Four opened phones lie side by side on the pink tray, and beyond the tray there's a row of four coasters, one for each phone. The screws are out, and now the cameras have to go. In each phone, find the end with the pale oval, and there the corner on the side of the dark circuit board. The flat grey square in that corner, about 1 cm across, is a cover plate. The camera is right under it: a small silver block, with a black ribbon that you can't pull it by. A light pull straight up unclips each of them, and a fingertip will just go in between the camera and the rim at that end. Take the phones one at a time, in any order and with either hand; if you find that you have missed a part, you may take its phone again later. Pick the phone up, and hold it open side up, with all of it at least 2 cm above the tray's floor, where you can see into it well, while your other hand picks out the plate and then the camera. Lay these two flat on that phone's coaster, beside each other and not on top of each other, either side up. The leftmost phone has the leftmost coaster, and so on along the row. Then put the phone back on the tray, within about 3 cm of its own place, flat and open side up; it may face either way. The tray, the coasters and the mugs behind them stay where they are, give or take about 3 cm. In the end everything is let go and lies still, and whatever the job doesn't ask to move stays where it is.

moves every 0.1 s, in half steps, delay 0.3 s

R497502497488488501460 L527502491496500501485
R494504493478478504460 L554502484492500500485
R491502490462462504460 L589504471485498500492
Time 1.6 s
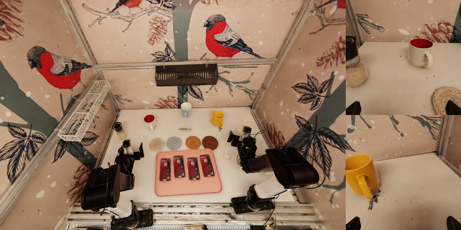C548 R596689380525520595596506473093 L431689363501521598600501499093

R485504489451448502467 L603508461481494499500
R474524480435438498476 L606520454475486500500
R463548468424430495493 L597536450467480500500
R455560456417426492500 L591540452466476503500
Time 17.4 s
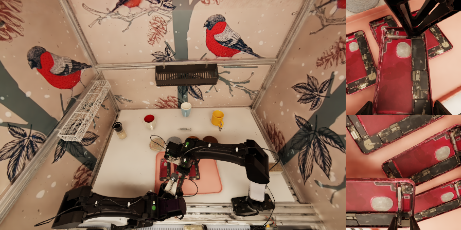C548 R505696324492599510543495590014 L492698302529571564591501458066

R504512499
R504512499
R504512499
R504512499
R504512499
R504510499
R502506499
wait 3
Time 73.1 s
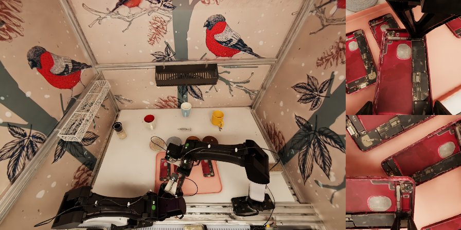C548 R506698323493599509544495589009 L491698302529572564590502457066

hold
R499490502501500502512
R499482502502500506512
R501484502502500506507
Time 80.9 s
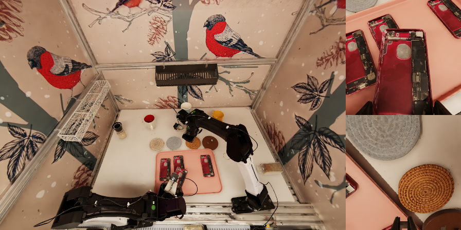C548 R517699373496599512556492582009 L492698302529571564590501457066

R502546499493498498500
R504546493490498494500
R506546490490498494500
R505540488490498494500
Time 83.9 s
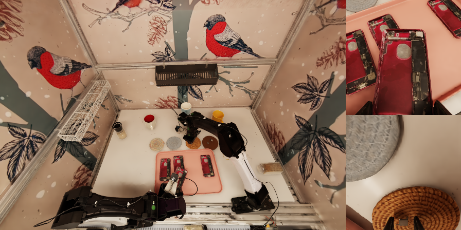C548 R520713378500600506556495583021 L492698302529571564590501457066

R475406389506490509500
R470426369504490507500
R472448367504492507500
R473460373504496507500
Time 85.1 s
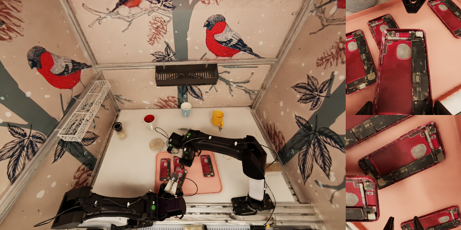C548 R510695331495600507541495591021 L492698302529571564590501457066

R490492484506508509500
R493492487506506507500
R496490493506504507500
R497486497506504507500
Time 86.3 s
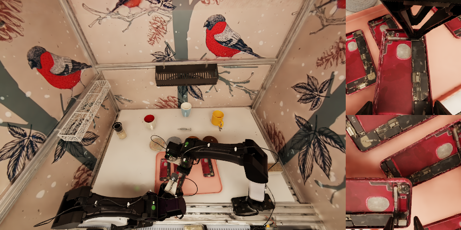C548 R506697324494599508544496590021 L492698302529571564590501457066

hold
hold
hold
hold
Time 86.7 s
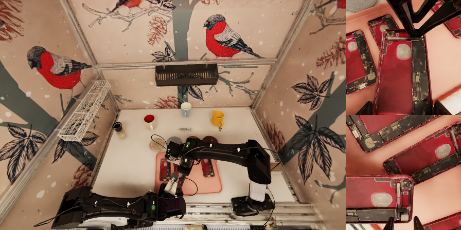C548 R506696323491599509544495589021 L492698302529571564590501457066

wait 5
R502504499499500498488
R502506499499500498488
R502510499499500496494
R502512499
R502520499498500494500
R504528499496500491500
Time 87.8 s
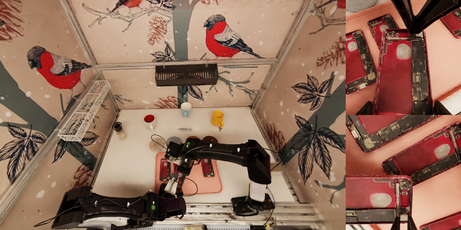C548 R506696323491599510545495589009 L492698302529571564590501457066

R504528499496500491500
R502526499496500493500
R502520499497500495500
R500514500
R502514499
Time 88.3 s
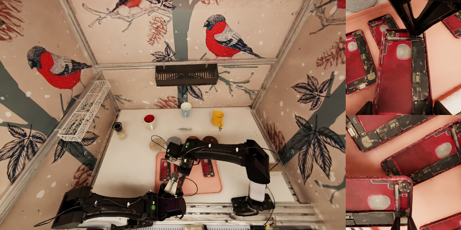C548 R506697323493599509544495589009 L492698302529571564590501457066

R502514499
R500512500
R500508500
R501504502
R499502502 L502496501
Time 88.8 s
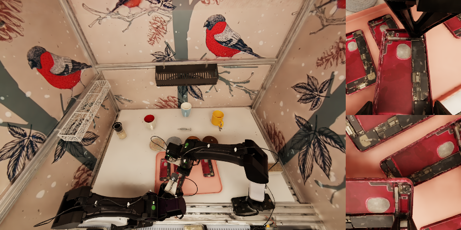C548 R507698323494599508544495589009 L492698302529572563590501457066

L502496501
L502496501
L502496501
L503496503
L503496503
L503496503
R499502502 L504496501
L504496501
L503496503
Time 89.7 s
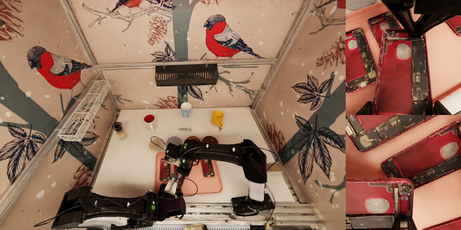C548 R506699323495600508544496590009 L491699302529572563590502457066

L503496503
L503496503
L504496501
L502496501
L502496501
L503496503
L503496503
L502496501
L502496501
L502496501
L501496502
L502496501
R501488502502500501500 L501496502
R499474502503500505500 L501496502
R499476502503500505500
R498478501504500507500
R498478501502500508500
R498478501502500506500
R500478500502500506500
R499480498502500506500
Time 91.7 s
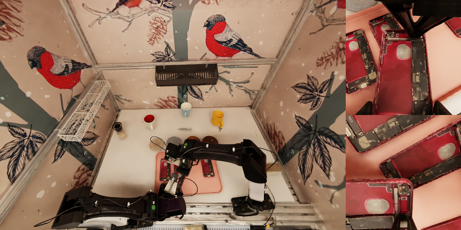C548 R506699324495600508544495589009 L491699302528572564590502457066

R498480499502500506500
R497484497
R498492494 L497508497
R497496495 L495510497
R497498495 L493510496
R497498495 L493512496
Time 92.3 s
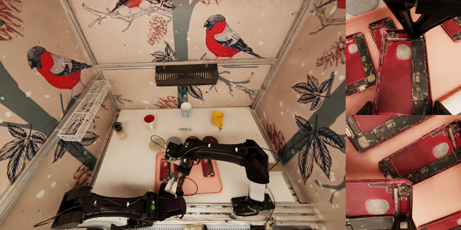C548 R507697324494599511544493589009 L492697303530570565591500458066

R497498497 L493510496
R497498497 L493510496
R497498497 L493510496
R497498497 L493510496
R497498497 L493510498
L493510498
L495510497
L495510497
L495508497
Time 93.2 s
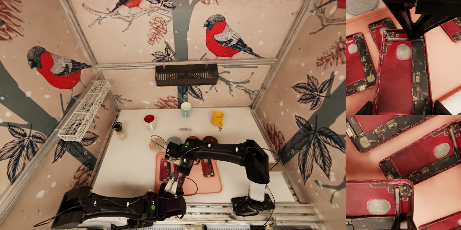C548 R506697324494599510544494589009 L492697303530570565591500458066

L495506497
L497506497
R501498504502500501512 L498504499
R501498504502500501512 L498504501
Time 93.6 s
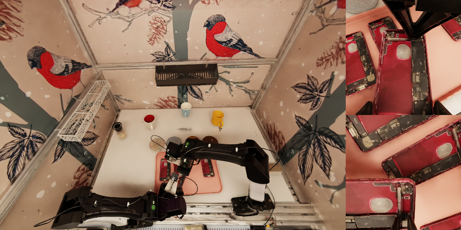C548 R506697323493599509544495589009 L492697302530571564591500458066

R501498502502500499507
hold
R502504501
R502504499
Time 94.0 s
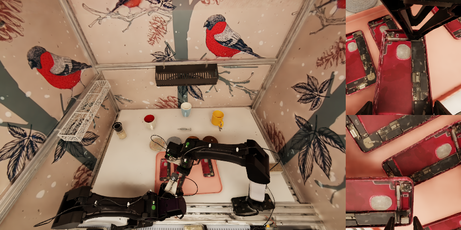C548 R506696323492599509544495589020 L492698302529571564590501457066

R502504499
R502504501
R502504499
hold
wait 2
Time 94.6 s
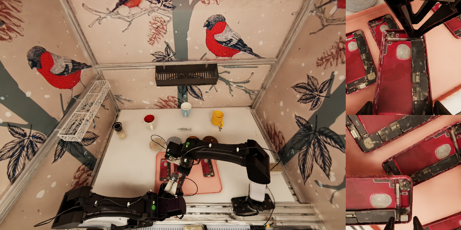C548 R506696324492599509545495589020 L492698302529571564590501457066

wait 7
R500504500
R499506498501498502500
R499504498
R501506498
hold
hold
hold
R499496498
R499496498
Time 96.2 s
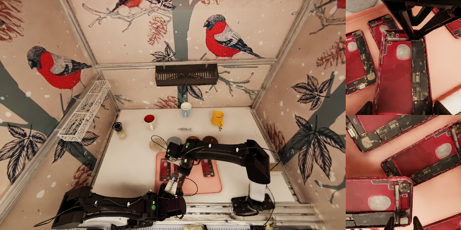C548 R506697324492599509545495589020 L492698302529571564590501457066

R499494498
R499496498
R500496500
R500494500
R500494500
R500496500
hold
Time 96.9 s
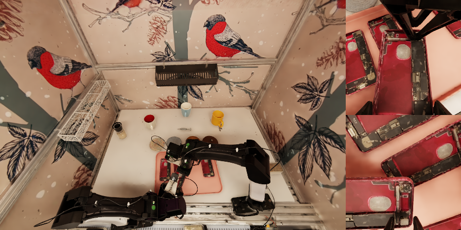C548 R506697323492599509544495590020 L492698302529571564590501457066

hold
hold
hold
hold
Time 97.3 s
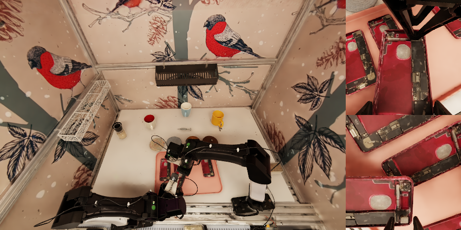C548 R506697323491599510544495590020 L492698302529571564590501457066

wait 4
R500500500499500498489
R498500501499500498489
R498500501499500498494
R496502501
R496510501499500498500
R498520501497500495500
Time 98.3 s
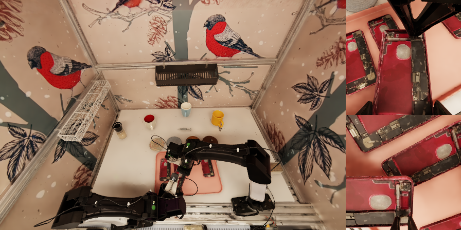C548 R506697323492599510544495590009 L492698302529571564590501457066

R498520501
R498518501
R497516503
R497512503
R497512503
R499512502
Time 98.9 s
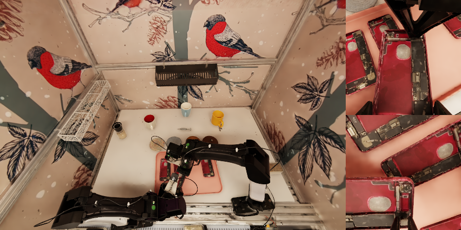C548 R506698323492599509544495590009 L492698302529571564590501457066

R499510502
R501506502
hold
hold
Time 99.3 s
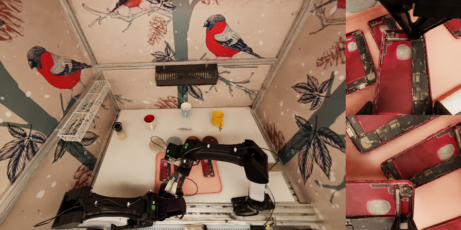C548 R506699323493599509544495590009 L492698302529571564590501457066

hold
R502500501500500500495
R502500499500500500495
R500500500500500500495
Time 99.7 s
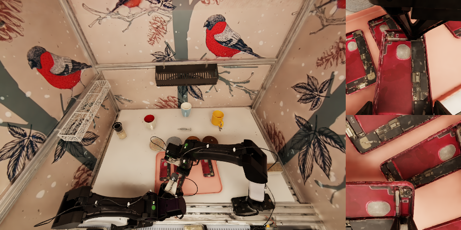C548 R506699324494599509544495590009 L492698302529572563590501457066

R500500500500500500495
R500500500500500500495
R500500500500500500507
hold
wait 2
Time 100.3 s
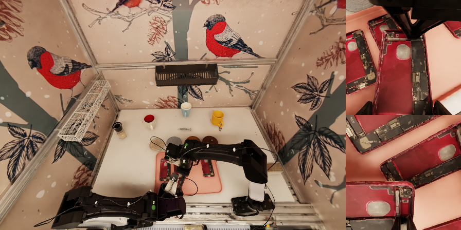C548 R506699324494599509543495590008 L492698302529572563590501457066

R500494500
R500486500
R500474500
R500464500
R502448499
R506436498
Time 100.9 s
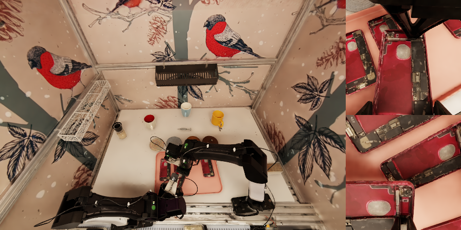C548 R506698324494599509543495590008 L492698302529571564590501457066

R515442517499502498500 L515498511501494498490
R524454535499504498500 L530498521501488496490
R538480567501506496500 L556496539502478493490
R547498593499508496500 L578486554503470487490
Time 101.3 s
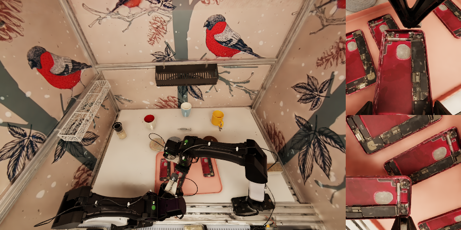C548 R504692324493599509543495590008 L492698302529572563590501457066

R547512610499506496500 L593482565506466482490
R544522615499504496500 L596482568507462480490
R540526614501502498500 L594484569508462481490
R537524612 L590488570508460483490
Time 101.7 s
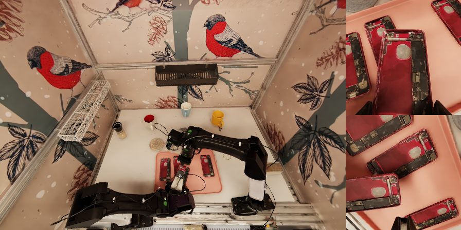C548 R509688336494599510548494588008 L499700307521573565594504465066

R536522615502500501500 L574506563509460485490
R535522617502500501500 L557524553507462488490
R535528617502502501500 L526540535506468492490
R535534613500502500500 L508542523505472495490
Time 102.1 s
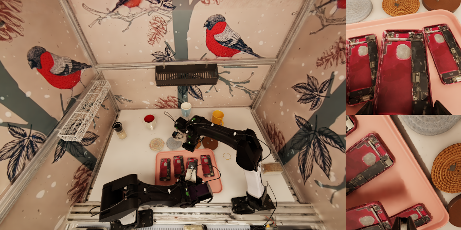C548 R517693355497600509552494585008 L516700317515570570598498482066

R533542595 L493536514504480499490
R529548581499500498500 L491530513503486503490
R521548548 L490526509503490505490
R509544529500500500500 L490524509504492507490
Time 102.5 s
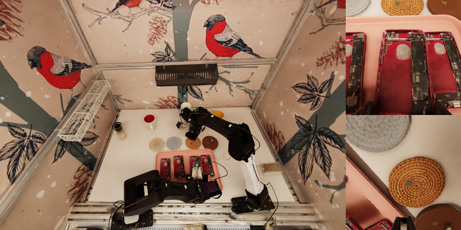C548 R522698376496599511556493583008 L522707321507569572600496495066

R504540514498500501500 L490520509504494507490
R502542506496500499500 L492516508503494505490
R503544497493500496500 L494510508503494503490
R507544494491500496500 L494508508503494503490
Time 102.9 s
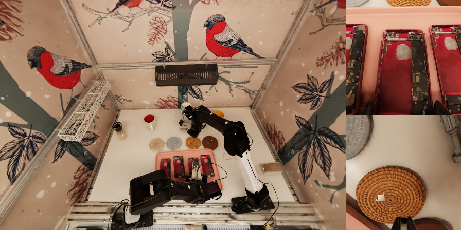C548 R526705384498599510556493582008 L521712321503570572600499497066

R507534494493500496500 L494506508503494503490
R505524497 L494504508503494503490
R505516497 L494502508503496503490
R503512497 L494502508503496503490
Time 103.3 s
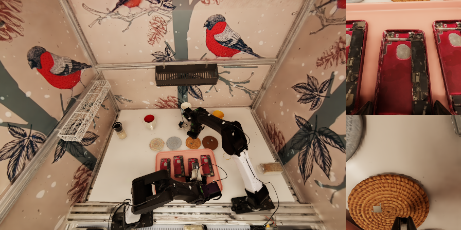C548 R526710384499600508556494583008 L521714321501570572600500498066

R505512497 L494502508505496503490
R505512497 L494502508503496503490
R505512497 L494500508
R505510497 L495500505
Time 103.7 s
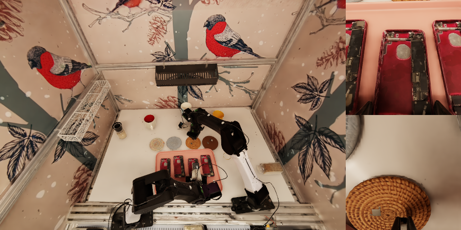C548 R526711384500600507556494583008 L521714321501570572600500498066

R503508497 L495500503
R504506499 L496502501
R502504499
hold
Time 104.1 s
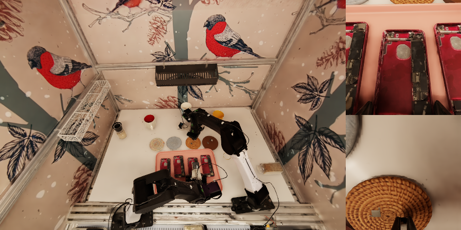C548 R526712383500600507556494583008 L521714322500569572600501499066

hold
hold
hold
R499500498500500500514 L499500498500500500514
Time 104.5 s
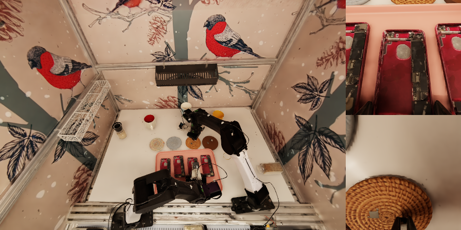C548 R527713383500600506556495583008 L521714322500569573600501500066

R499500498500500500514 L499500498500500500513
R499500498500500500509 L499500498500500500512
hold
hold
hold
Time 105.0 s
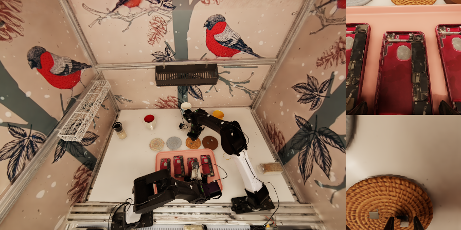C548 R527713383500600506556495583021 L520714322499568573600501500078

R498492501 L501496498
R497486503503500503500 L504490499499500496500
R495470505505500505500 L508476500502500491500
R494454508508500506500 L513462501503500487500
R495432503508500506500 L513440501503500487500
R495410497508498506500 L513420501501502487500
R499394465507494504500 L476416504498500492500
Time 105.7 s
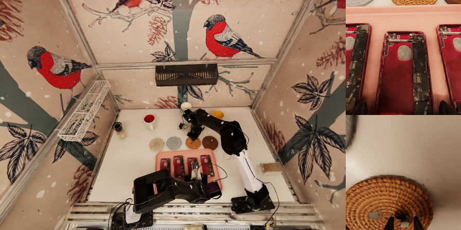C548 R527713383500600506556495583021 L520713322499568573600501500078

R503384433505492505500 L440426507495498497500
R509392400503490503500 L401456509491498504500
R507410383501486502500 L380488508488500511500
R503436394500488500500 L399518501487502512500
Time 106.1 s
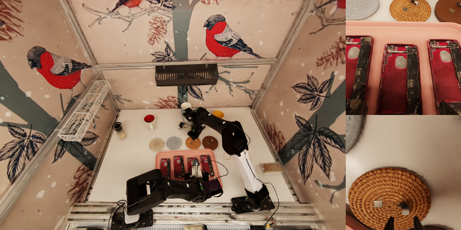C548 R528708381500600506556495583021 L520704323502567574600495501078

R504452410500492500500 L425530499486504510500
R501464448 L464532495488506503500
R500470475 L484532494492508500500
R497472495505504505500 L500518494495508495500
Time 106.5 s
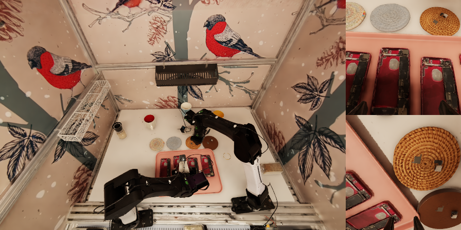C548 R530697365500600505549496587021 L503700326495569572600500507078

R497474497505502505500 L505510497495506495500
R497472495505502505500 L505504497495506495500
R497472497505502505500 L503504495495506495500
R497474497505502505500 L505504495495506495500
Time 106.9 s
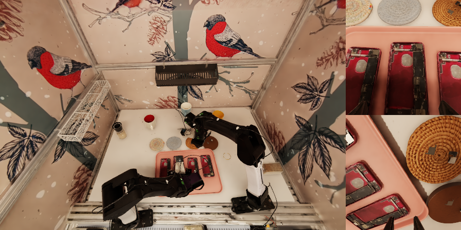C548 R530696360501600504548496588021 L499704326494571570600503506078

R497482497 L505504495497504497500
R497492497 L503502495
R499502496
R499504496
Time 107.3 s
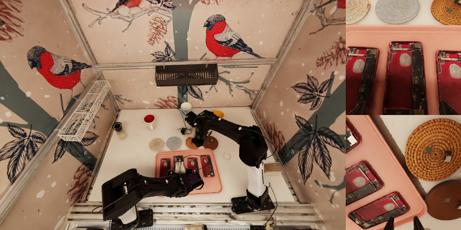C548 R530694360500600506549495587021 L499704326495571570600503505078

R501504498
R501504498
R501504498
hold
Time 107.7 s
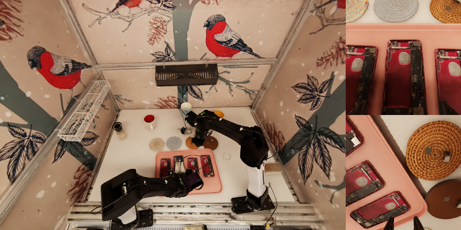C548 R529692360499600507549495587021 L499705325496572569600501504078

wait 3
L498510501
L499518502498502501500
L499524502
L501520502
